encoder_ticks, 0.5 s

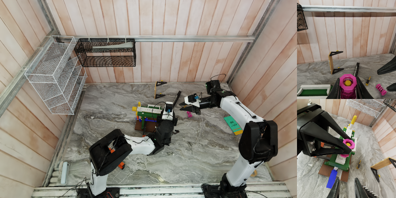R joints 6 102 81 -44 -61 -82, 377 -122 200, 12 89 -43, 95 2 31, 24. L joints -58 110 58 53 -47 0, 371 -47 207, 98 -18 1, -18 -98 0, 24. Camera -123 71 887, 63 -2 -78, -2 -100 0
2114,3203,2972,1552,1357,1116,24,1392,3294,2703,2646,1509,2052,24

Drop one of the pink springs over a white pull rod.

2114,3203,2972,1552,1357,1116,24,1394,3319,2689,2683,1511,2051,0
